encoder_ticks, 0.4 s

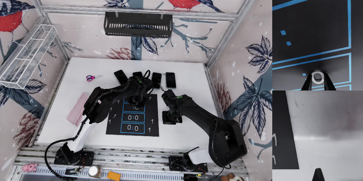R joints 25 83 52 -58 1 24, 207 -208 66, -1 0 -100, 1 -100 0, 0. L joints -44 135 111 -65 0 -32, 325 -17 18, 0 0 -100, -21 -98 0, 19. Camera -113 -13 872, 55 1 -83, 5 -100 2
2335,2993,2635,1386,2058,2325,0,1550,3584,3310,1314,2053,1682,19

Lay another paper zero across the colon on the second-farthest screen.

2335,2993,2635,1386,2058,2325,0,1548,3587,3314,1308,2049,1680,34
